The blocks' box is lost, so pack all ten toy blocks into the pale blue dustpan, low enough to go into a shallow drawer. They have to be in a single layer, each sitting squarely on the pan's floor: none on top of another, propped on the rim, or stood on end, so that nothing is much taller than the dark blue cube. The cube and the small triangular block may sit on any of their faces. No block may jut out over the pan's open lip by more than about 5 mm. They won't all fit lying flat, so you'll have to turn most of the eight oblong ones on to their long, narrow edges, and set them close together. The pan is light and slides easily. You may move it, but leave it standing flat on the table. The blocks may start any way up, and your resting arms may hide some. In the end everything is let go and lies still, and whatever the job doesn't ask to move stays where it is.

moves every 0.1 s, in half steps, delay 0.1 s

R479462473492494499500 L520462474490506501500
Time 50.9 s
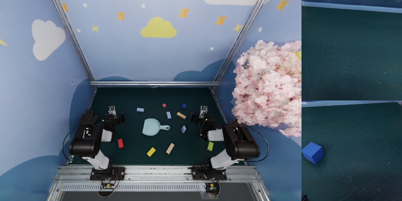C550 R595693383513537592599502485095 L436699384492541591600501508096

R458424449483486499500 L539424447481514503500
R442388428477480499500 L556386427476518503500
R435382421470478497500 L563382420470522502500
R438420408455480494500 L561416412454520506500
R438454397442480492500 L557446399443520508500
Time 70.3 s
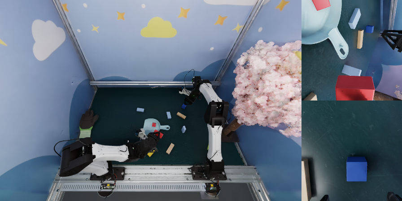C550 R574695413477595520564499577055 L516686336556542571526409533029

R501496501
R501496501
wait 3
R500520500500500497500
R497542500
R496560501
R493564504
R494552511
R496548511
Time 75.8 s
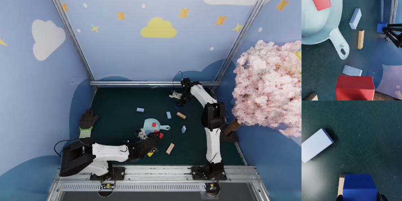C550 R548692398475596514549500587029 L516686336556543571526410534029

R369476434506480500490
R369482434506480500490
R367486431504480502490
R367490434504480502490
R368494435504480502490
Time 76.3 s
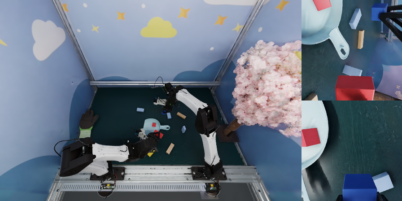C550 R519691382473596509532500595029 L516686336556543571526410534029

R366500439504480502490
R363510445504480502490
R404538464500488500490
R452560481496496496490
R489558499496504496490
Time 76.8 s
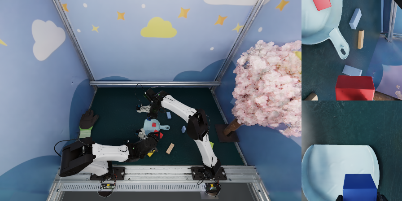C550 R494690368469595507516498599029 L516686336556543571526410534029

R506550513499506496490
R505540512499506496490
R502532511
R502526511
R502526509
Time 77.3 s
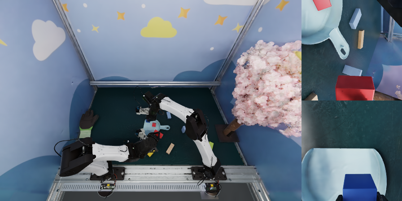C550 R494693369470595508518498598029 L516686336556543571526410534029

R502526509
R502526509
R504524507
R502514506
R501504504
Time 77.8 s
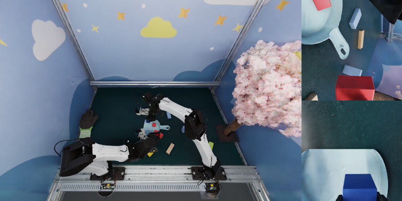C550 R495696370472596507519499598029 L516686336556543571526410534029

hold
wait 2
R507504502
R514508504
R514516504
R513516502
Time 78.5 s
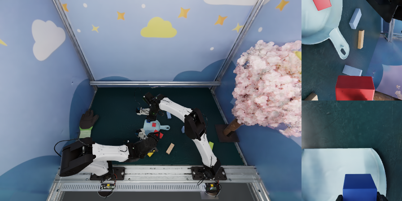C550 R496699371473596507521499598029 L516686336556543571526410534029

R504512499
R500512497
R500512497
R500508497
R500506497504498504490
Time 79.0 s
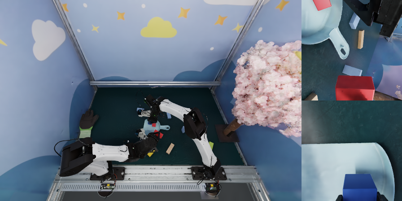C550 R498705370474596506521500598029 L516686336556543571526410534029

R503502497504498504490
R500496500504498504490
R497490503507496505490
R497490503507496505490
R499490499504496504490
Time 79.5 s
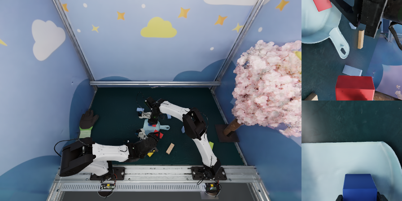C550 R498708370473596506521500598029 L516686336556543571526410534029

R500490497
R500490497
R502490496
R503490495
R503490495
